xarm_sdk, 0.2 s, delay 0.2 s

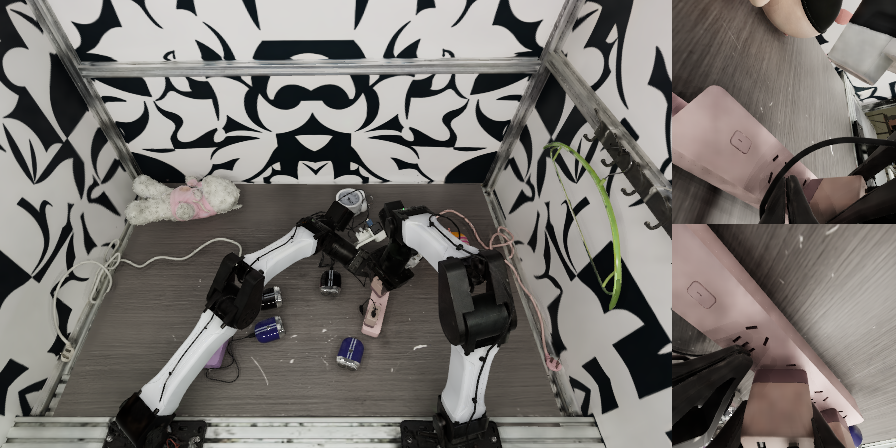R 334 -180 67, -6 23 -97, -81 -58 -9, 40. L 378 -181 43, -36 -83 -43, -64 -12 76, 0. Camera -132 -67 891, 63 0 -78, 0 -100 0
right.set_servo_cartesian([333.9, -180.3, 67.1, -175.0, 12.5, -53.2])
right.set_gripper_position(353)
left.set_servo_cartesian([377.6, -180.5, 42.6, 119.8, -29.2, -39.1])
left.set_gripper_position(0)

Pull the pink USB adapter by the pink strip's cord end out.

right.set_servo_cartesian([336.7, -176.5, 95.2, -173.6, 11.9, -51.9])
right.set_gripper_position(0)
left.set_servo_cartesian([380.5, -174.7, 35.3, 121.1, -27.6, -38.7])
